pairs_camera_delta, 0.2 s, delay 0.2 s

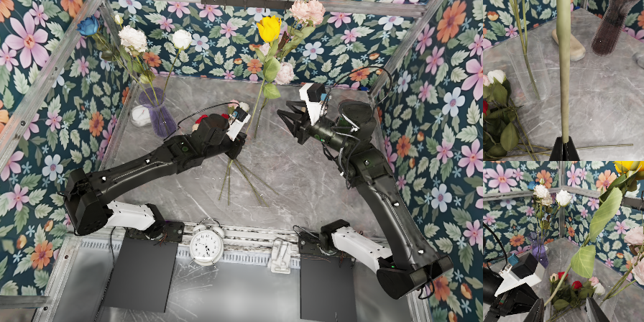R 118 -135 672, -74 -53 42, 67 -65 35, 35. L 5 -79 832, 61 -26 74, 69 63 -35, 3. Camera 946, 1 -46 -89

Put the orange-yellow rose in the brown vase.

R: position x=+0 y=-3 z=-7 rotation rx=+0.6 ry=-0.5 rz=+1.0 grip=-1 | L: position x=+33 y=-32 z=-32 rotation rx=+13.6 ry=+14.4 rz=+4.3 grip=-3
